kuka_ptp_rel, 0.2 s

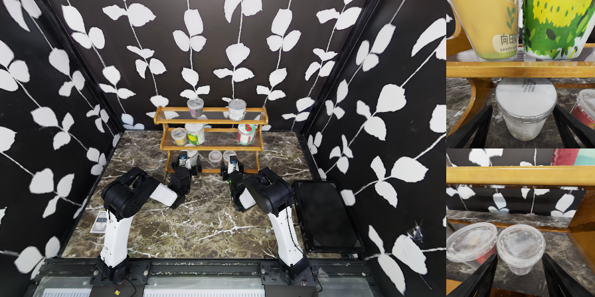R joints 33 129 46 75 22 4, 464 -101 61, 98 14 -12, 14 -99 -1, 70. L joints -34 125 49 69 -34 -4, 469 109 87, 99 2 -12, 2 -100 0, 93. Camera -54 -59 797, 64 -1 -77, 0 -100 1

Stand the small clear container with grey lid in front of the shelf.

R: PTP_REL {A1 -0.24, A2 0.46, A3 1.42, A4 -1.10, A5 -0.09, A6 0.27}
R: GRIP(71.0)
L: PTP_REL {A1 0.54, A2 0.62, A3 1.61, A4 -1.05, A5 0.32, A6 0.09}
L: GRIP(93.6)
